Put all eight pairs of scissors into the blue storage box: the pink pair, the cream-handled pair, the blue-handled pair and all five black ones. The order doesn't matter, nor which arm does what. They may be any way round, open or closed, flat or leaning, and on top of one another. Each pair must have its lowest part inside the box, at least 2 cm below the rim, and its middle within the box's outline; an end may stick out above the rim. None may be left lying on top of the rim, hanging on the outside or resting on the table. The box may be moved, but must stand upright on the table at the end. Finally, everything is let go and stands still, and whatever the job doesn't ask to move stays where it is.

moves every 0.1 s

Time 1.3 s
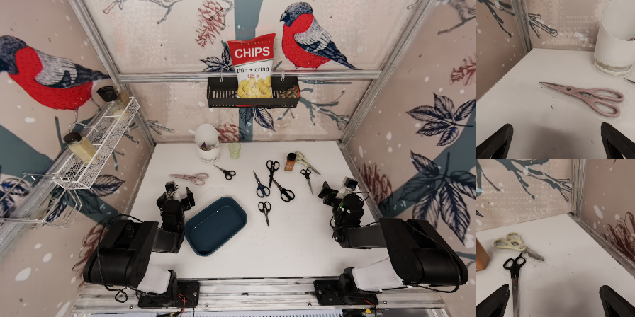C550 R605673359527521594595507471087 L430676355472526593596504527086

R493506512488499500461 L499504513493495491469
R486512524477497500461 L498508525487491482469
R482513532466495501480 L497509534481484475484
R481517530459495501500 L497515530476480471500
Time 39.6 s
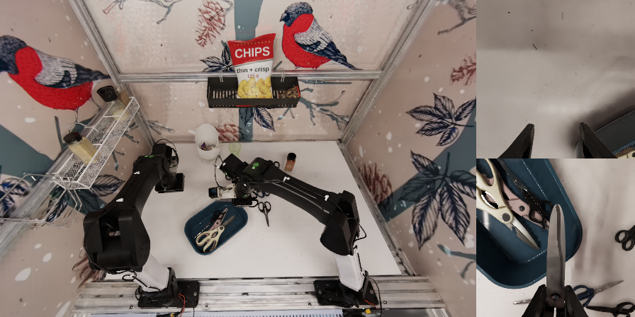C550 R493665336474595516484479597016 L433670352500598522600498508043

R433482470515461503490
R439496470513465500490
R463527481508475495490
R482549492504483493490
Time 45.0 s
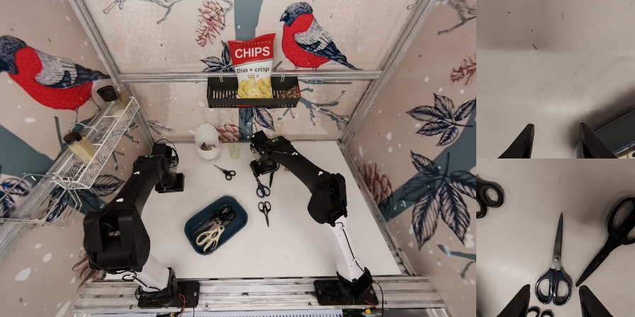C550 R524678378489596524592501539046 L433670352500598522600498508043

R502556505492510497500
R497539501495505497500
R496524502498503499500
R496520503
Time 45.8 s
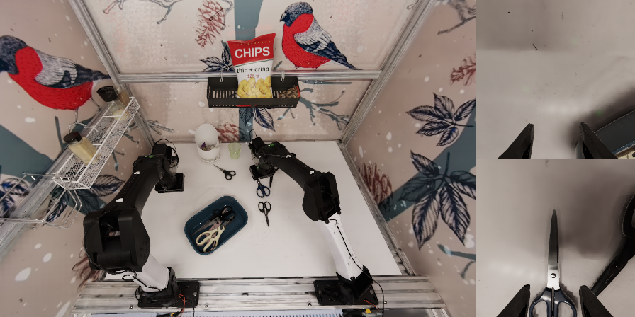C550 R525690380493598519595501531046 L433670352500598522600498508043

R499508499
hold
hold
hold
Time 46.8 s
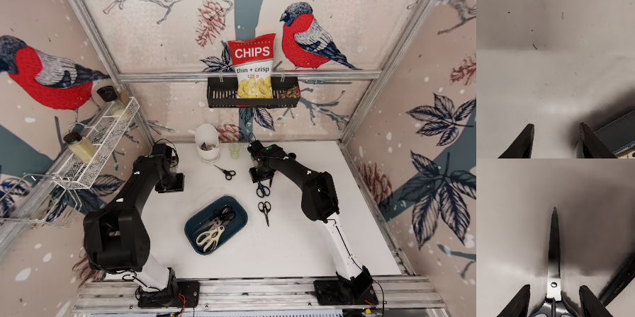C550 R525695379494598518595500530046 L433670352500598522600498508043

R500508500
R500508500
R499505500
R500506500
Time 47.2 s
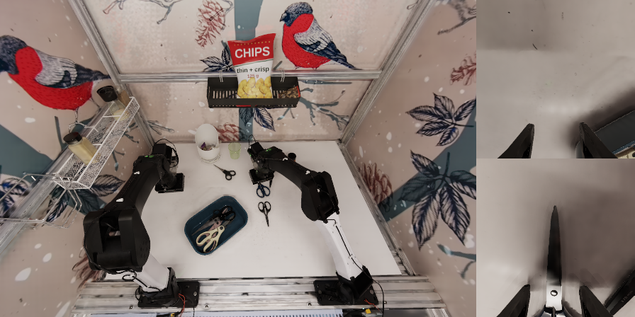C550 R525697379494598518595500530046 L433670352500598522600498508043

R500506499
R501508498
R500500500
hold
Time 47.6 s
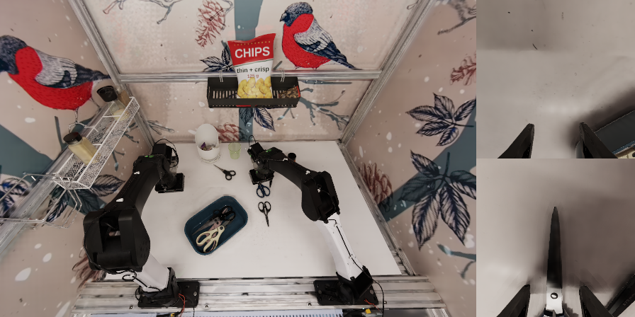C550 R524698379494598519595500530046 L433670352500598522600498508043

hold
hold
R500500500500500500460
R500500500500500500460
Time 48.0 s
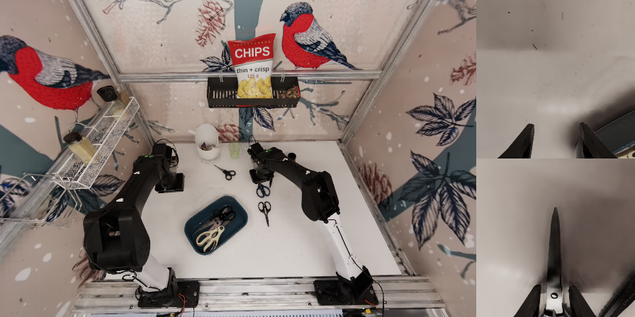C550 R524698379494598519595500530020 L433670352500598522600498508043

R500501500500500500475
R500501500500500500487
R500500500500500500487
R500501500500500500487
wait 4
R497482496501497500490
R493463493502494501490
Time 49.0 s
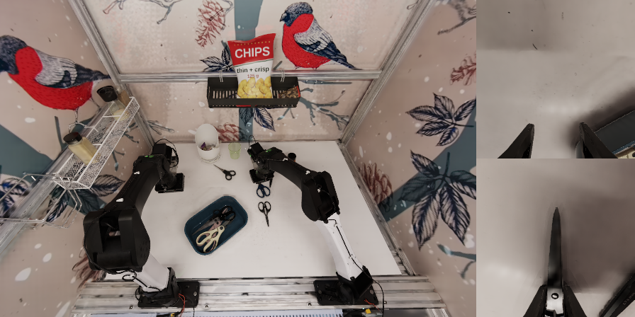C550 R524697379494598519595500531014 L433670352500598522600498508043

R480444479503482502490
R467429467505471503490
R457426454506462504490
R451426449507457506490
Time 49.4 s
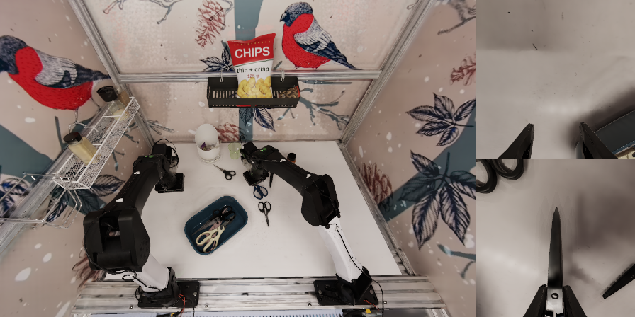C550 R514686369490598518584499554015 L433670352500598522600498508043

R450436448507454507490
R453449448507454506490
R456459448507454505490
R457463448507454506490
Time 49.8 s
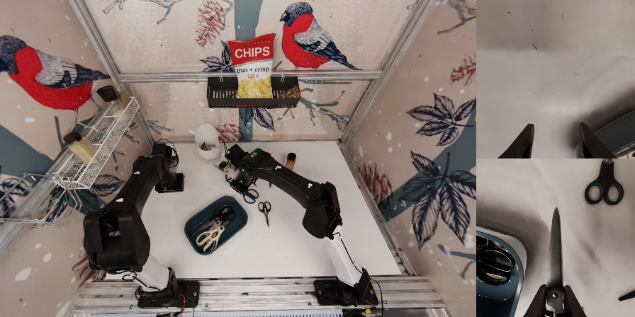C550 R498675354478596516552497585015 L433670352500598522600498508043

R455464445508453507490
R454463444509453509490
R450467442509454509490
R447470440509455510490
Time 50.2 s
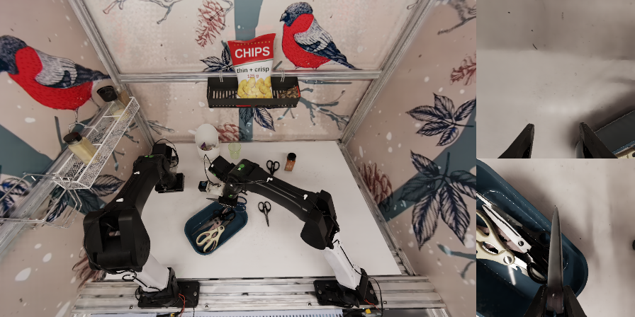C550 R485672338471595510515494599014 L433670352500598522600498508043

R455494451507462507490
R463518464504468504490
R480542482500479499490
R491559493496487495490
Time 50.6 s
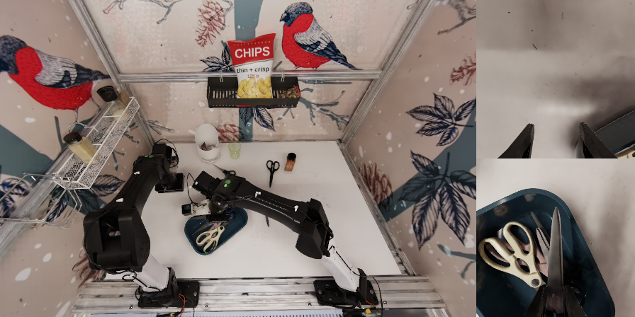C550 R472676323467594503480490597014 L433670352500598522600498508043

R499554499495493494490
R499539501496495496490
R498516501497497500490
R497503501498498502490
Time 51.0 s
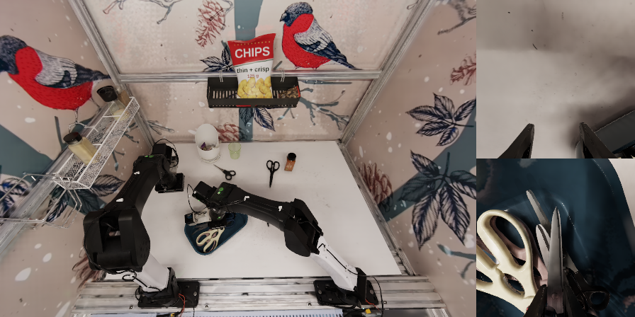C550 R473690323475597499476495597014 L433670352500598522600498508043

R497496501499498504490
R497495501499498504490
R497496501499498504490
R498496501499498503490
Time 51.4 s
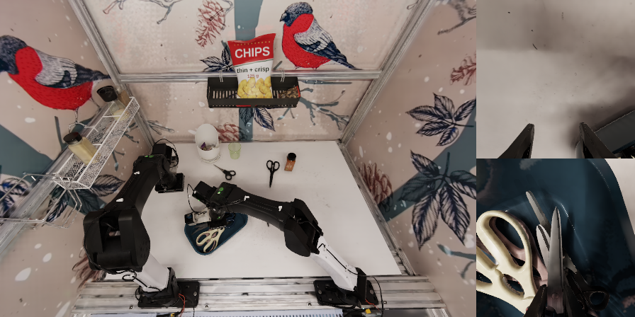C550 R472690323474597499476495597014 L433670352500598522600498508043

R498496501499498503490
R499496500
R499497500
R499497500
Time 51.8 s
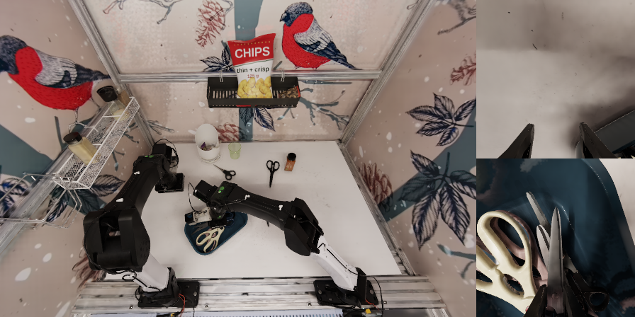C550 R472690323472596497475495597014 L433670352500598522600498508043

R499497500
R499497500
R499497500
R499497500500500501522
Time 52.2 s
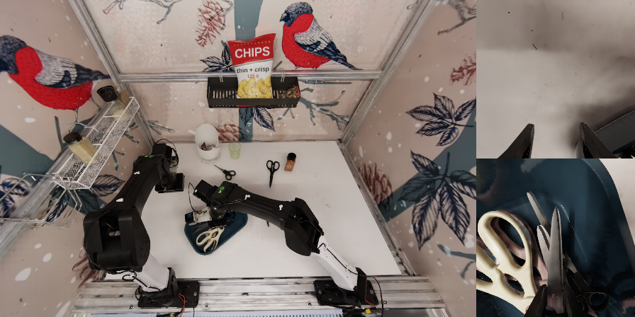C550 R472690323472596497474495597014 L433670352500598522600498508043

R499497500500500501522
R502479503501503502518
R508461506501506502500
R524446520499518501500
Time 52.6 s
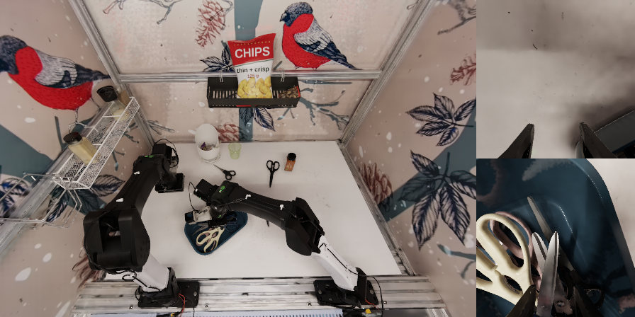C550 R472688324471596497476495597035 L433670352500598522600498508043

R537435534498529500500
R549444544497539498511
R557461546495543494511
R559483541493545492506
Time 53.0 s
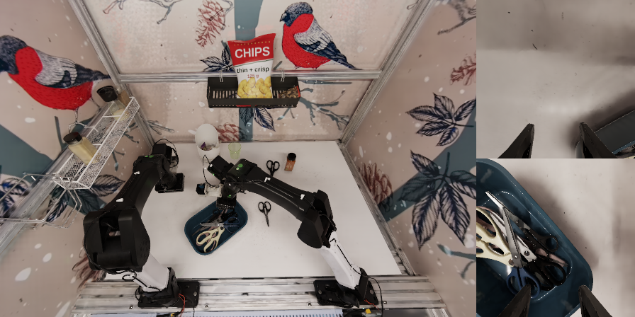C550 R482673337468595505505496600045 L433670352500598522600498508043

R556495538493546491500
R554499536494546492500
R552500534496546493500
R551502533497547494500
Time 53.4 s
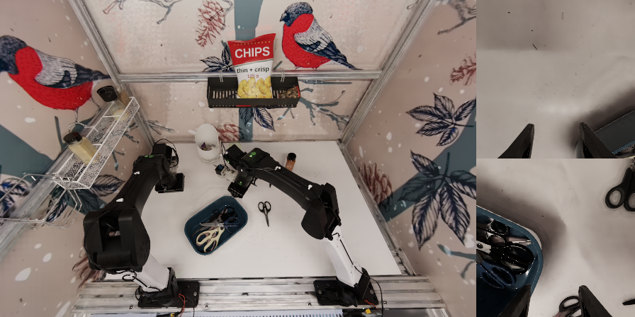C550 R499674352478597511551502586045 L433670352500598522600498508043

R550502534498547495500
R549503536499547496500
R550503538500548496500
R551507539501548496500
